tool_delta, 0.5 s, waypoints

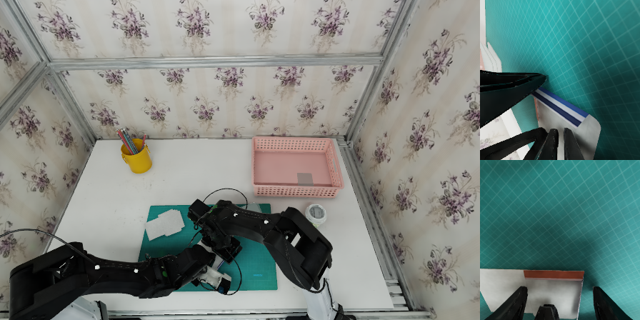R -62 859 336, -2 100 2, 79 2 -62, 63. L -94 862 317, 43 72 55, -44 70 -57, 4. Camera 881, 0 76 64, 100 0 0

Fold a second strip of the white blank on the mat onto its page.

R500501499497500500501 L499505500498500500499
